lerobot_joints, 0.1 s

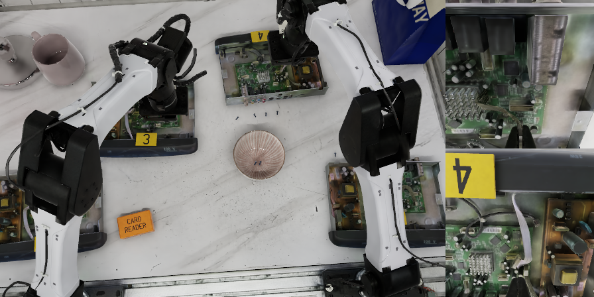R joints 15 141 131 -70 1 11, 504 -176 68, 16 3 -99, 7 -100 -2, 0. L joints -28 132 106 -65 0 -25, 393 101 31, -1 0 -100, -4 -100 0, 4. Camera 39 -1 833, 32 -2 -95, -7 -100 0
{"right_j1.pos": 14.6, "right_j2.pos": 141.5, "right_j3.pos": 131.4, "right_j4.pos": -70.2, "right_j5.pos": 0.6, "right_j6.pos": 10.5, "right_grip.pos": 0, "left_j1.pos": -27.7, "left_j2.pos": 131.7, "left_j3.pos": 106.3, "left_j4.pos": -64.6, "left_j5.pos": -0.4, "left_j6.pos": -25.3, "left_grip.pos": 4}

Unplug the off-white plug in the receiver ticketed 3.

{"right_j1.pos": 14.2, "right_j2.pos": 141.4, "right_j3.pos": 130.9, "right_j4.pos": -71.9, "right_j5.pos": 1.6, "right_j6.pos": 10.5, "right_grip.pos": 0, "left_j1.pos": -28.0, "left_j2.pos": 131.8, "left_j3.pos": 106.3, "left_j4.pos": -64.8, "left_j5.pos": -0.9, "left_j6.pos": -25.4, "left_grip.pos": 0}
